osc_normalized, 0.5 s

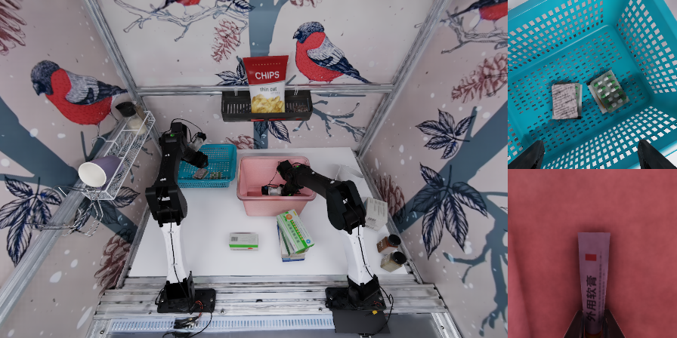R 392 -65 18, -4 28 -96, 99 -12 -7, 14. L 543 317 168, 40 -22 -89, -48 -88 -1, 76. Camera -122 61 886, 65 0 -76, -1 -100 0

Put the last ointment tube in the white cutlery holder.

[-0.004, 0.083, -0.031, 0.166, -0.022, 0.012, 0.75, 0.000, 0.000, 0.000, 0.000, 0.000, 0.000, -0.76]
